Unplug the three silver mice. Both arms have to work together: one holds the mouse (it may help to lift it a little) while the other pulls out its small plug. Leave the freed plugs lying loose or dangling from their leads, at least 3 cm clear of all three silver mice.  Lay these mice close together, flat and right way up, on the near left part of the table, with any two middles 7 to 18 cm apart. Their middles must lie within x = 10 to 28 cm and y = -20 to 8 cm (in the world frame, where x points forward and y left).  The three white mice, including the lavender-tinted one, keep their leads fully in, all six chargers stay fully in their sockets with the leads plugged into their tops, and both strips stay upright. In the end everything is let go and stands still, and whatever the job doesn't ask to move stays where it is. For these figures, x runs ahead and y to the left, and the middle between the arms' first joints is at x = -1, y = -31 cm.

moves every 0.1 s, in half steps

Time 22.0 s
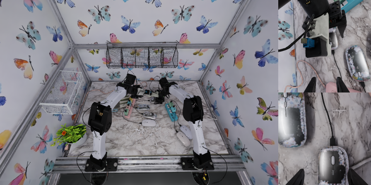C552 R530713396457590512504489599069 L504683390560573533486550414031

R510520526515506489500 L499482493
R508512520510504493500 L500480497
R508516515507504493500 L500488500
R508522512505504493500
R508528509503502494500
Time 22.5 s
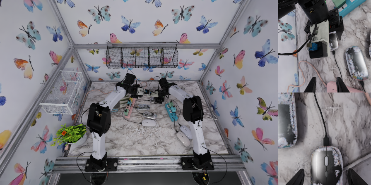C552 R530714399458589517505484599069 L504680389561572534486551415031

R507532507502502493500 L500504503
R508538506500502494500
R510538505500502494500
R510538502499502493500
R508536500497502494500
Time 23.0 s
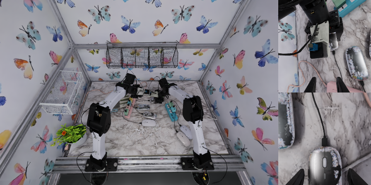C552 R530715400458589518505483598069 L504680389561572534486551415031

R507532502499502493500
R507532502497502494500
R508534500497502494500
R508532500496502493500
R506532497497502494500
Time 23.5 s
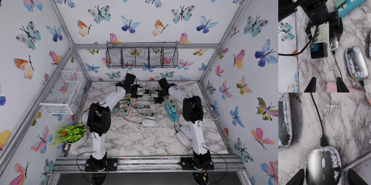C552 R530717400460590519506482598069 L504680389561572534486551415031

R504524496
R504512499
R501502501
hold
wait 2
R500502500499500499474
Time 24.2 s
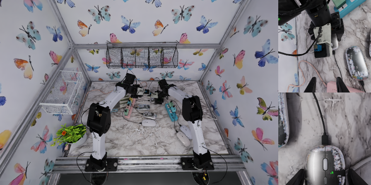C552 R531719400461590518506483598063 L504680389561572534486551415031

R500502500499500499474
R499500499497500500486
R499500499499498501490
R499500499499498501490
R499500499499498501490
hold
